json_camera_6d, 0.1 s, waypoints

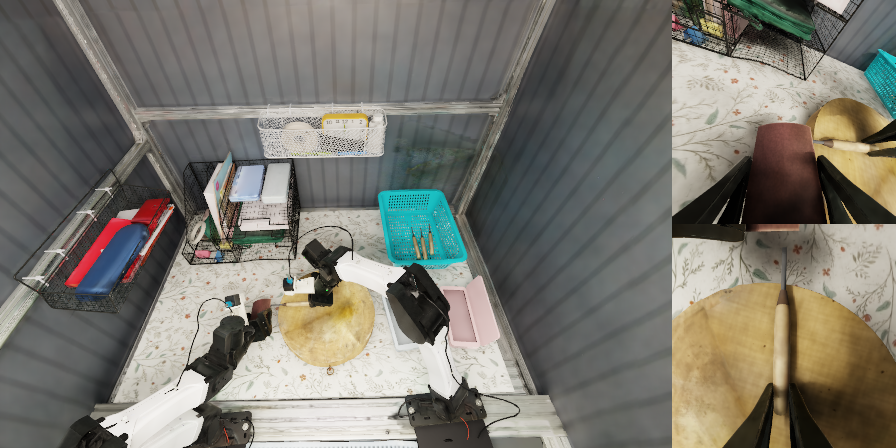R -74 248 896, -38 67 64, -5 -71 70, 14. L -238 276 862, 14 -30 94, 94 -27 -22, 66. Camera 899, -3 -65 -76
{"right": {"position": [-0.074, 0.248, 0.896], "rotation": [-0.924, -0.231, -0.304, -0.053, -0.710, 0.702], "gripper": 0.014}, "left": {"position": [-0.238, 0.276, 0.862], "rotation": [-0.324, -0.914, -0.245, 0.936, -0.271, -0.225], "gripper": 0.066}}

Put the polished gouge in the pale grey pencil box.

{"right": {"position": [-0.061, 0.270, 0.912], "rotation": [-0.953, -0.180, -0.245, -0.054, -0.691, 0.721], "gripper": 0.000}, "left": {"position": [-0.246, 0.274, 0.861], "rotation": [-0.318, -0.918, -0.237, 0.937, -0.266, -0.227], "gripper": 0.050}}
